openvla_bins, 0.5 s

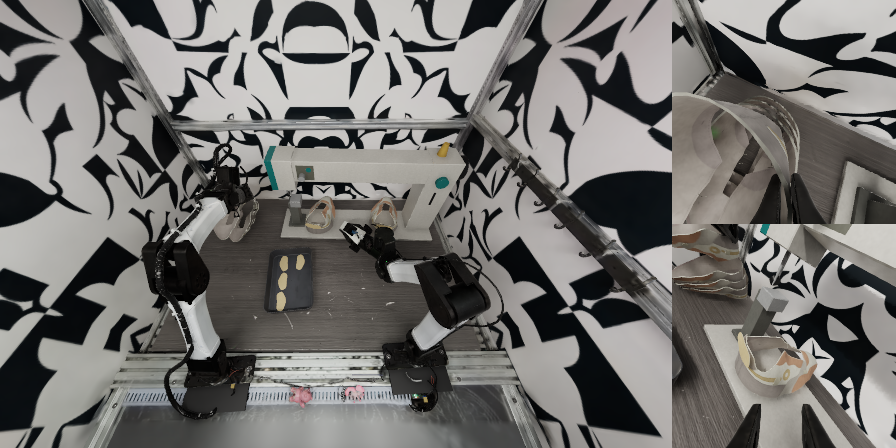R 34 15 793, -70 -48 53, 59 -81 4, 27. L -389 -120 855, -24 -18 95, 91 -40 15, 6. Camera 802, 1 -62 -78

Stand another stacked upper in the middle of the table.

128 128 128 128 128 128 77 128 128 128 128 128 128 0
